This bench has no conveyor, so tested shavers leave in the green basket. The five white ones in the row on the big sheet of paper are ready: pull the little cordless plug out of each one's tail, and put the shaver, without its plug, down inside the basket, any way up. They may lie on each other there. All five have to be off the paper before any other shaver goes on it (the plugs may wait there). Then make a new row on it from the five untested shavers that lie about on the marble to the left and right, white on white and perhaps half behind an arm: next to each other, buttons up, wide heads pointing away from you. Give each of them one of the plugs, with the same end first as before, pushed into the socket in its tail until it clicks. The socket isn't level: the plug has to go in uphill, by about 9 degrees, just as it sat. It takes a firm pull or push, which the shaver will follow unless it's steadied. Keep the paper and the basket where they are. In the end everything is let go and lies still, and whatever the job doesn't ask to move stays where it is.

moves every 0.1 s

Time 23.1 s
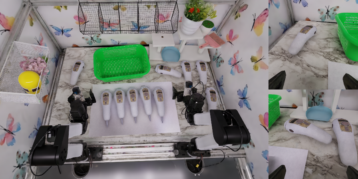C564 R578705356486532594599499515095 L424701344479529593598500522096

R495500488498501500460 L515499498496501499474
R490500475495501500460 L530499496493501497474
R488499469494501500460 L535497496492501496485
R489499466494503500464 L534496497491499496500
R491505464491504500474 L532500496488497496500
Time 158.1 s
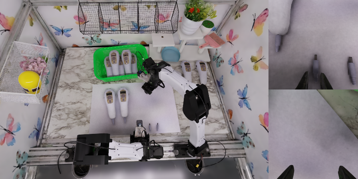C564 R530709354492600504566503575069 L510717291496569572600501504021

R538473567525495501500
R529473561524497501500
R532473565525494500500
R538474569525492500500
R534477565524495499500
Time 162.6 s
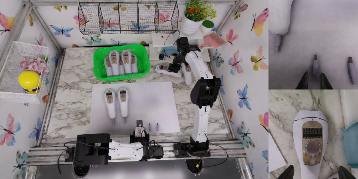C564 R565704393482595525529480594069 L510717291496569572600501504021

hold
R503512497 L501507507
R506521496 L501511512499498500500
R507523497 L501514514
R506519505 L500515511
R505513511504500501500 L501514506
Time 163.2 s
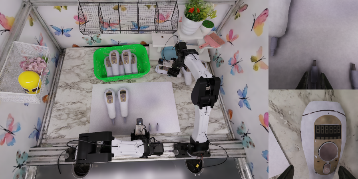C564 R565712389483596521529484595069 L511719294495569572600500507021

R505510512505500501500 L500513502
R505511511504500501500 L498513502
R505514507 L497512502
R504513507 L496511502
R504514507 L495509501
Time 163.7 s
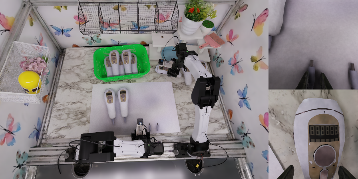C564 R566714391482595524529482594069 L512721294496569572600499506021

R504515507 L495508501
R504516506 L494508502
R504516505500499500493 L494508502499500502494
R504515503499499500493 L495507501500500502494
R504515503499499500495 L498504501
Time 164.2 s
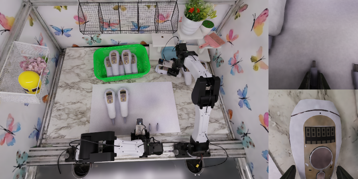C564 R566714392482595526530480593063 L511722294496569572600500506016

R504515502 L498504500
R504515502 L498504500
R504515501 L498504499
R502515500498499500460 L498504499499500501484
R500512499498499500460 L498504499498500501484
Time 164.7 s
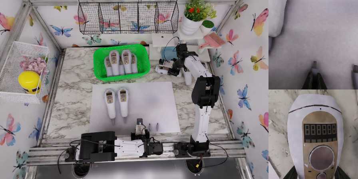C564 R567716393481595526529480593056 L511722295496568573600500506009

R500509500498500500460 L498504498498500501491
R500509500498500500460 L498504498498500501491
R500509500498500500460 L498504498498500501491
R500508500 L498504498
R500508500 L498503498
R500508499 L498504498
R500508499 L498504498
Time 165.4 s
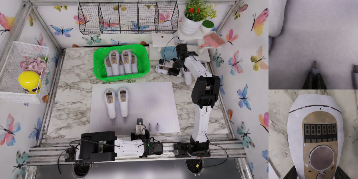C564 R566716393481595526529480594056 L511722295496568573600500505009

R500508499 L498503498
R500508499 L498503498
R500508499 L498504498
R500508499 L498504498
R500508498 L498503498
R500508498 L498503498
R500508498 L498504498
R500508498 L498504498
R500508498 L498503498
R500490502502500500490 L498503498
R499472506505500500490 L498503498
R499460508507501500490 L498504498
R498448510509501500490 L498503498
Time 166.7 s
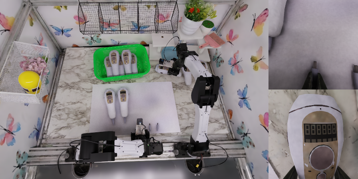C564 R566715394481595526529480594056 L511722295496568573600500505009

R498447502509505500490 L498503498
R498448494509508499490 L498504498
R496454478507514499490 L498504498
R492452468508518499490 L498503498
R490451471510518499490 L498503498
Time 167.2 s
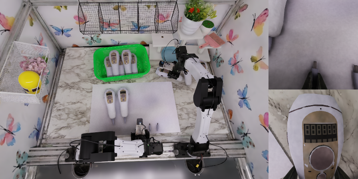C564 R566715384486596523538484591056 L511722295496568573600500505009

R488454475511519500490 L498503498
R489458478512521501490 L498504498
R490461478512522501490 L498503498
R486462476512522501490 L498504498
R482464475512523501490 L498504498
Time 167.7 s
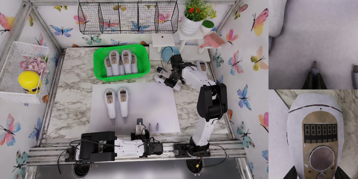C564 R562714370493597523553484583056 L511722295496568573600500505009

R481465477511522501490 L498503498
R478466477511523502490 L498503498
R476467476510524502490 L498504498
R476468476509524503490 L498503498
R472468476509523503490 L498503499
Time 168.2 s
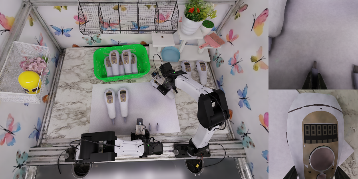C564 R551714356500597525571482569056 L511722295496568573600500505009

R471468477509524503490 L498503498
R470467476509524503490 L498503498
R468466477508525503490 L498503498
R468465479509525503490 L498503498
R467464482509525504490 L498503498
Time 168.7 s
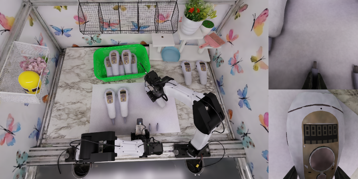C564 R537714344506597524583482552056 L511722295496568573600500505009

R477465493510520504490 L498503498
R476467497510521503490 L498503498
R473470496509521502490 L498503499
R467471493509523501490 L498503499
R473471494509517502490 L498503499
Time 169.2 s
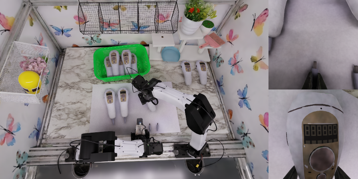C564 R524711337510597524591482536056 L511722295496568573600500505009

R474471494509518502490 L498503498
R474471494509520501490 L498503498
R471471496509521501490 L498503499
R469477493509520501490 L498503499
R475481492509519500490 L498503499
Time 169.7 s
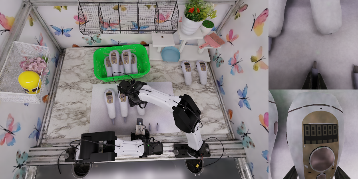C564 R511711333513596523596482521056 L511722295496568573600500505009

R488481496508516499490 L498503499
R496485500508513499490 L498503498
R501485503509510500490 L498503499
R501486505509507500490 L498503499
R501489505508506500490 L498503499
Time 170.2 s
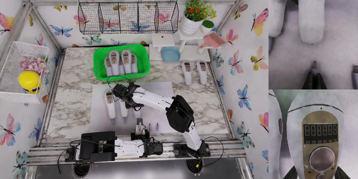C564 R506715330517596522598481508056 L511722295496568573600500505009

R502488505508504499490 L498503498
R502491505507503499490 L498503498
R502493505506503499490 L498503499
R503496505506503499490 L498503499
R503499504506503499490 L498503498
R504501503506503499490 L498503498
R504501504506503499490 L498503499
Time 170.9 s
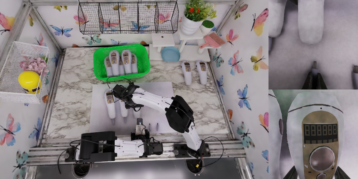C564 R506715330518596523598480507056 L511722295496568573600500505009

R504501504505503499490 L498503499
R504501503504503499490 L498503499
R503501503504503499490 L498503499
R503501503504503499490 L498503498
R503501503504503499490 L498503498
R503501503504503499490 L498503498
R503501503504503499490 L498503499
R503501503504503499490 L498503499
R503501503504503499490 L498503499
R503501503504503499490 L498503498
R503501503504503499490 L498503498
R503501503504503499490 L498503499
R502501502503502499490 L498500504502499501491
R501501501502501500490 L497499508505499501491
R500501500501500500490 L496498511508498501491
L496497513509498501491
L496496514510498501491
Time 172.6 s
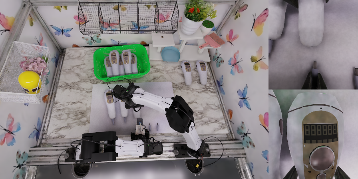C564 R506715330518595524598480507056 L511722296495565576600501506009

L496495515511498501491
L496494516511497501491
L496494515511497500491
L497494513509498500491
L498494510507498499491
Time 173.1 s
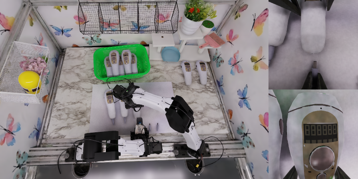C564 R506715330518595524598480507056 L510722299494560580600502506009

L499494508505498499491
L499494506504499499491
L500494505504499499491
L500494505503499499491
L501494503
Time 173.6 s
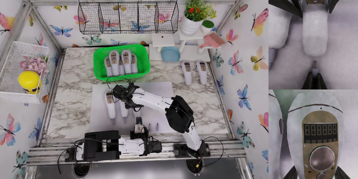C564 R506715330518595524598480507056 L509722300492558581600502508009

L502494502
L502495501
L503495500
L503495500
L503495500
L503495500
L503495500
L503495501
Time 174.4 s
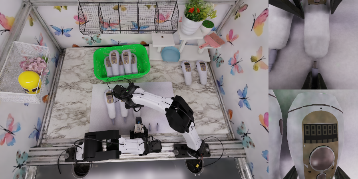C564 R506715330518595524598480507056 L508722300492558581600503508009

L503495501
L503495501
L504496501
L503496501
L503497501
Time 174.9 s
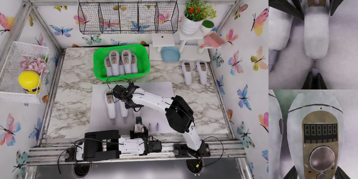C564 R506715330518595524598480507056 L508721301492557582600502508009

L503496501
L503496501500501499491
L503496500
L502497500
L502497500
L502497500
L502497500
L502497500
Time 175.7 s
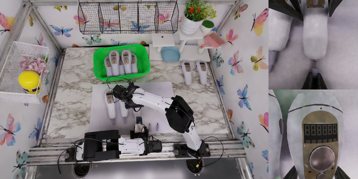C564 R506715330518595524598480507056 L509721301492557582600502508009

L502497500
L501498500
hold
hold
hold
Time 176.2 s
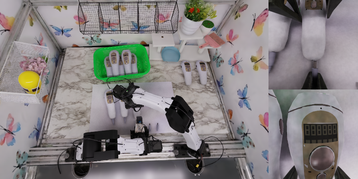C564 R506715330518595524598480507056 L510720301493557582600501507009

hold
L500501499
L500502499499500500491
L499502501
L498502503499499500491
L498502503
L497502503
L496502504499498501491
L496501504
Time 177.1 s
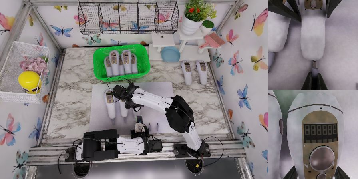C564 R506715330518595524598480507056 L510720301493557582600501507009

L496501504499498500491
L496502504
L496502504499498500491
L495502504499498500491
L495502504
L495502504
